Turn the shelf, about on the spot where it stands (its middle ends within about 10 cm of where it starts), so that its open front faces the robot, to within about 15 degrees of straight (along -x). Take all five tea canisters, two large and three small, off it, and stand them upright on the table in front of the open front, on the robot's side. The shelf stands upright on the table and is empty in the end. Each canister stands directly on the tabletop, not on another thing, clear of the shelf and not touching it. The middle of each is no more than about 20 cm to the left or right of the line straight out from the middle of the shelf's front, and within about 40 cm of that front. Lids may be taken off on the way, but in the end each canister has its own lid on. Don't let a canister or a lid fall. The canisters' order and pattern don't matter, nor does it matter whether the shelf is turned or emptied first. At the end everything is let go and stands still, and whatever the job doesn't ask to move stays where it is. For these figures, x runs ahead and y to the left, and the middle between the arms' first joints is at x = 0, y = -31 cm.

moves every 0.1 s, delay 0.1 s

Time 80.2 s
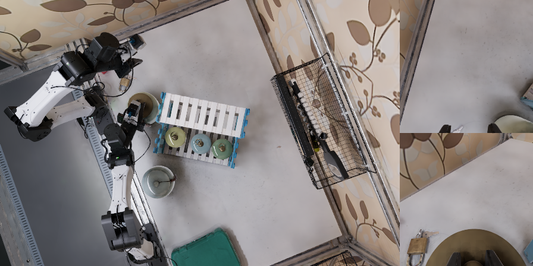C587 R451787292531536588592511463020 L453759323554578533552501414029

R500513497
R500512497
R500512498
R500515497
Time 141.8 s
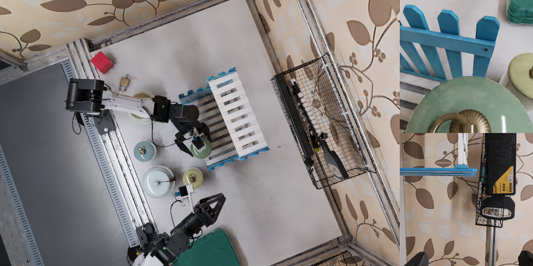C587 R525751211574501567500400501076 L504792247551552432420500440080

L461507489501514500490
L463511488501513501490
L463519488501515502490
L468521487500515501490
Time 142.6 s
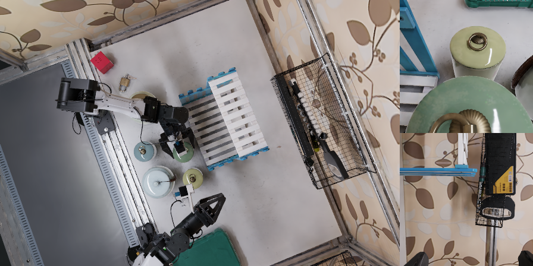C587 R525751211574501567500400501076 L488799243537553423410500457080

L491521495500505501490
L492517496500505501490
L492515496499504501490
L493515496499504502490
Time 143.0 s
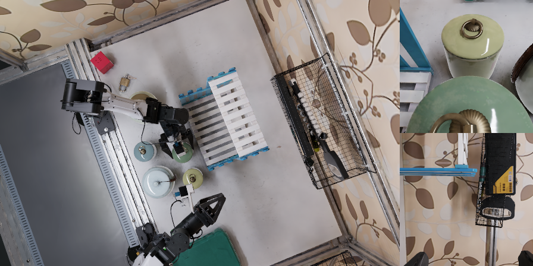C587 R525751211574501567500400501076 L488803243535553423409501459080

L492517497499503502490
L492518497500503502490
L491515497500503502490
L492512497500503503490
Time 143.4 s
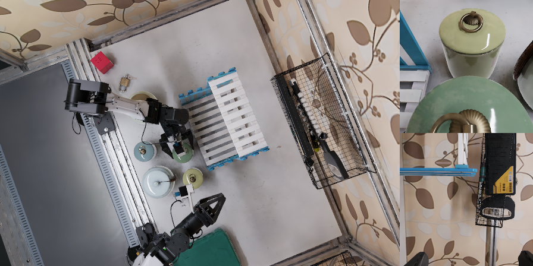C587 R525751211574501567500400501076 L488806242535552422408501460080

L493509497500503503490
L492509498500503503490
L492509497500503503490
L492509497500503503490
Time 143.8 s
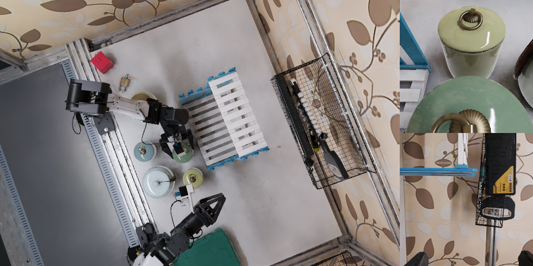C587 R525751211574501567500400501076 L488807242535552422408502460080

L493508498500502503490
L494506498
L495504500
L497502500
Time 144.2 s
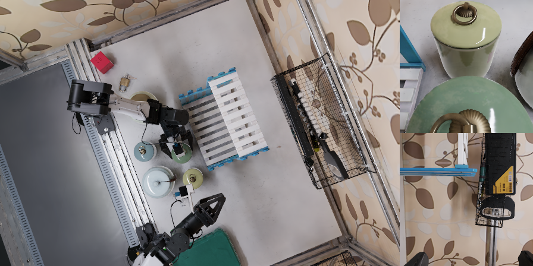C587 R525751211574501567500400501076 L486808242533553422408501462080

L497502500
L498502501
L498502501
L499502501
L499502501
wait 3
L499502501
hold
hold
L499502501500500501514
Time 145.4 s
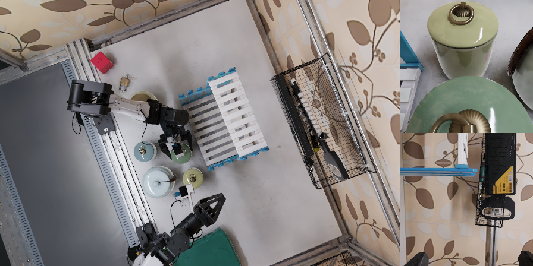C587 R525751211574501567500400501076 L486808242532552421407500462080

L499501501500500501511
L499502500500500501510
L500502501
L501502501
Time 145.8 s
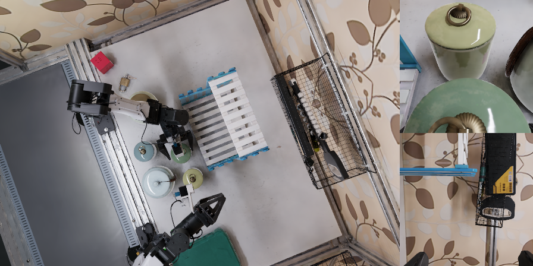C587 R525751211574501567500400501076 L485808241531552420407499463090

L501502502
L500494503
L499487504
L498476505
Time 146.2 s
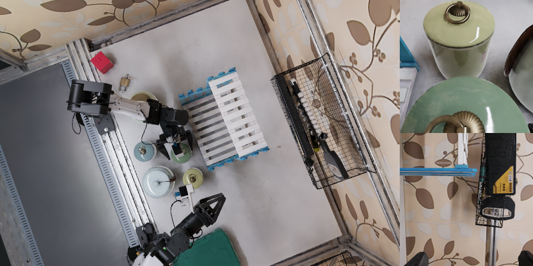C587 R525751211574501567500400501076 L485808241530553421407498463090

L498465508
L498458513500499497500
L496456517500500497500
L492463524
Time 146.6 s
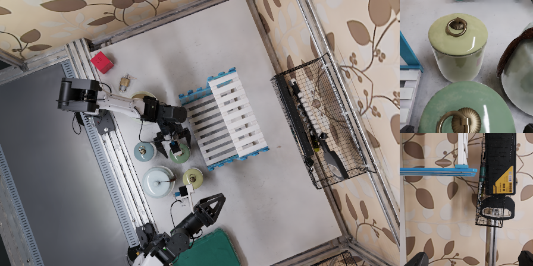C587 R525751211574501567500400501076 L483800244531553421407499462090

L488469528
L488479522
L489485514
L491489507
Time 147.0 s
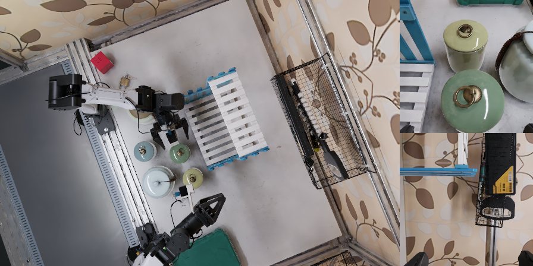C587 R525751211574501567500400501076 L481793252532553422408498461090

L495488508
L498486508499501497500
L501485505499501496500
L502485502499501496500
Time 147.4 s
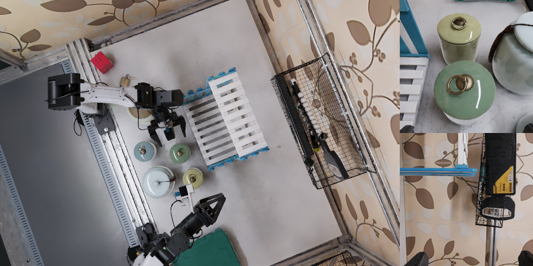C587 R525751211574501567500400501076 L479793254530554421408496462090

L503486501499500496500
L504486501499500496500
L504487501499500495500
L504487501499500496500
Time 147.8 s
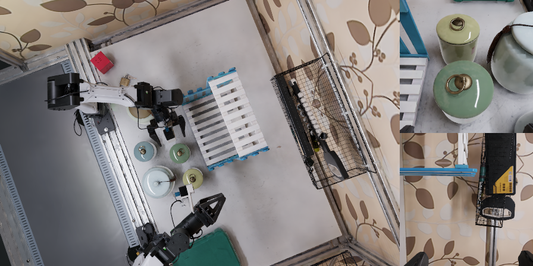C587 R525751211574501567500400501076 L478793255529554421407496463090

L504489501500500496500
L503492501
L501497500
hold
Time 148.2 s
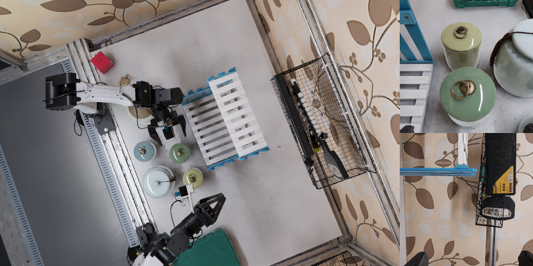C587 R525751211574501567500400501076 L479789255532552421407500463090

hold
hold
hold
hold
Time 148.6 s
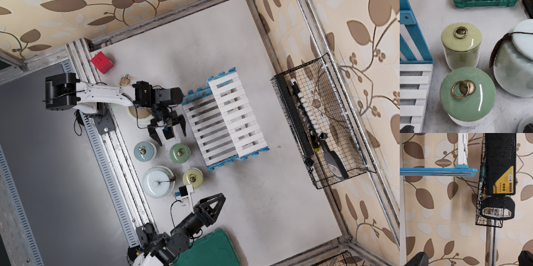C587 R525751211574501567500400501076 L479789255531552421407499463090

hold
hold
hold
hold
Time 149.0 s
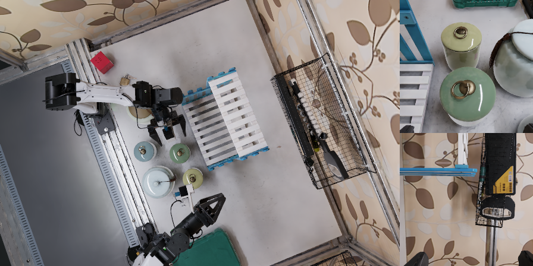C587 R525751211574501567500400501076 L479789255531552421407499463090

hold
hold
hold
hold
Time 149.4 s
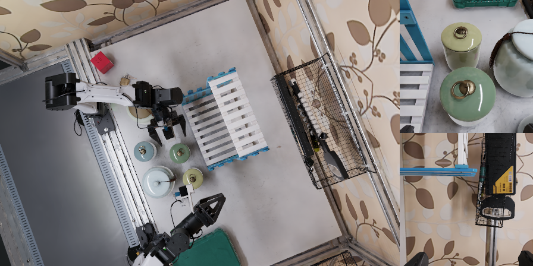C587 R525751211574501567500400501076 L479789255531552421407499463090

done
